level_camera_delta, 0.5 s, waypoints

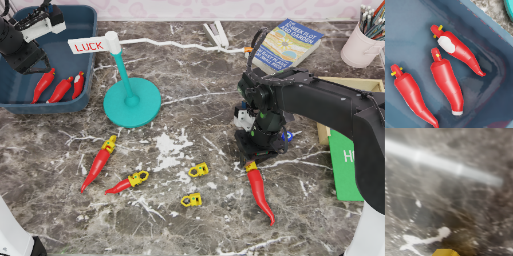R 140 698 266, -15 95 -26, 95 21 23, 27. L -351 555 459, 15 95 25, 65 9 -75, 48. Camera 716, 0 89 46, 100 0 0

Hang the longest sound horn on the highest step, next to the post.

R495465495500499500473 L530460430502505464501
